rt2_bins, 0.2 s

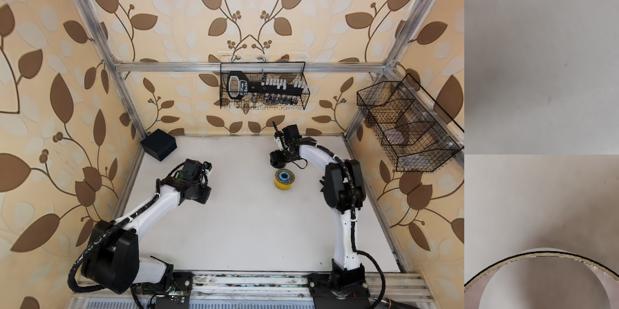R 523 -162 65, 44 16 -88, 34 -94 0, 80. L 305 182 119, 44 -20 -88, -41 -91 0, 22. Camera -138 55 888, 64 1 -77, 1 -100 -1

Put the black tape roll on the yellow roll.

0 108 123 171 128 128 128 147 128 128 128 128 128 128 198
